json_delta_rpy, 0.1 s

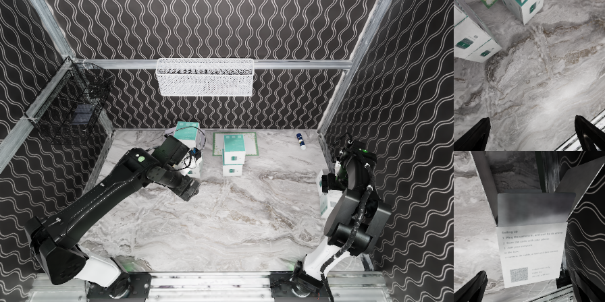R 290 -488 127, 3 -20 -98, -22 -96 19, 91. L 269 84 234, 32 -26 -91, -64 -77 0, 92. Camera -123 -47 895, 63 -1 -78, -1 -100 1

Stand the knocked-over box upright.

{"right": {"position": {"x": 1.6, "y": -1.6, "z": -3.1}, "grip": 1.00}, "left": {"grip": 1.00}}
